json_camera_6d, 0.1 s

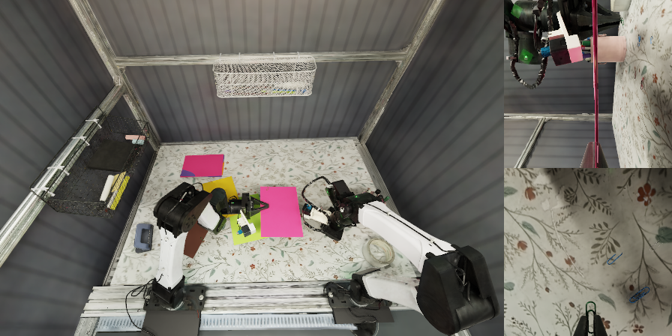R 271 235 758, -14 56 82, 48 -68 55, 6. L 52 148 785, 100 -3 -2, 4 62 79, 0. Camera 821, -3 -62 -79
{"right": {"position": [0.271, 0.235, 0.758], "rotation": [-0.863, -0.474, 0.171, 0.484, -0.683, 0.547], "gripper": 0.006}, "left": {"position": [0.052, 0.148, 0.785], "rotation": [0.008, 0.786, -0.618, 0.036, 0.618, 0.786], "gripper": 0.000}}

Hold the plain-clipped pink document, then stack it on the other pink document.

{"right": {"position": [0.290, 0.240, 0.771], "rotation": [-0.730, -0.624, 0.279, 0.674, -0.591, 0.443], "gripper": 0.002}, "left": {"position": [0.053, 0.151, 0.789], "rotation": [0.011, 0.779, -0.627, 0.024, 0.627, 0.779], "gripper": 0.000}}
